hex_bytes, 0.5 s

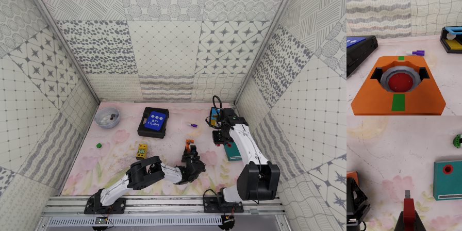R 263 728 396, 0 99 17, 100 0 0, 11. L 105 823 407, 0 13 99, 100 8 -1, 38. Camera 878, 0 78 63, 100 -1 0

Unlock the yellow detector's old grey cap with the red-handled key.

800800800800800800FFF71A83480A80581D7F0B78
